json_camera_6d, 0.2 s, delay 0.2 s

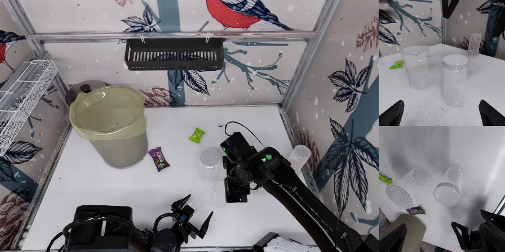R 128 184 725, -17 40 90, 2 92 -40, 95. L 35 280 768, 62 -57 54, 78 49 -38, 93. Camera 873, -1 -65 -76
{"right": {"position": [0.128, 0.184, 0.725], "rotation": [0.985, 0.050, 0.168, 0.021, 0.916, -0.401], "gripper": 0.095}, "left": {"position": [0.035, 0.280, 0.768], "rotation": [0.050, -0.659, -0.750, 0.782, 0.493, -0.382], "gripper": 0.093}}

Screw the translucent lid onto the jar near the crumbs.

{"right": {"position": [0.128, 0.185, 0.726], "rotation": [0.984, 0.034, 0.173, 0.039, 0.915, -0.402], "gripper": 0.095}, "left": {"position": [0.035, 0.281, 0.768], "rotation": [0.052, -0.656, -0.753, 0.782, 0.496, -0.378], "gripper": 0.095}}
